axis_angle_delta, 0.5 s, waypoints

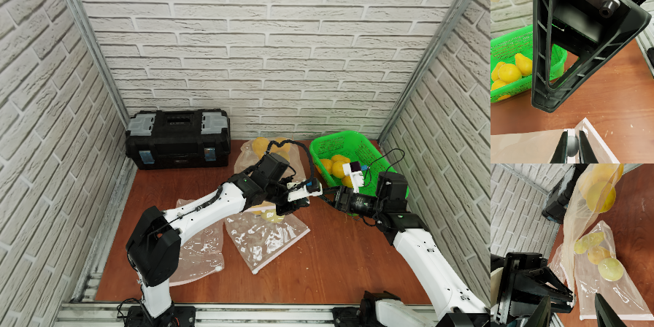R 294 -169 241, 49 81 -33, 33 -52 -79, 44. L 279 -118 217, 9 -81 -58, -99 1 -16, 10. Camera -120 64 895, 63 0 -78, 0 -100 1

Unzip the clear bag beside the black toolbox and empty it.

right position: 3.0 4.0 -1.4; rotation: -0.49 -0.58 0.65 0.6; gripper: 4.0
left position: -0.1 0.0 -0.1; rotation: 0.38 0.41 -0.83 0.2; gripper: 0.0
